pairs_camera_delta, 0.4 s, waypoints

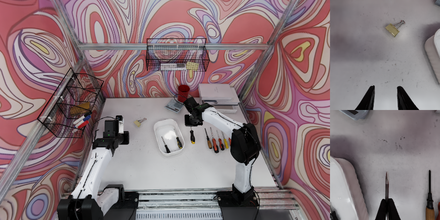R 166 88 947, -3 34 94, 100 1 3, 4. L -232 145 834, 1 1 100, 100 -1 -1, 31. Camera 898, 0 -64 -77

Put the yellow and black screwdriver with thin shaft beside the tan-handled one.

R: position x=+68 y=+21 z=+35 rotation rx=+1.5 ry=+0.8 rz=-0.3 grip=-4 | L: position x=+0 y=+0 z=+0 rotation rx=+0.1 ry=+0.1 rz=+0.0 grip=-1
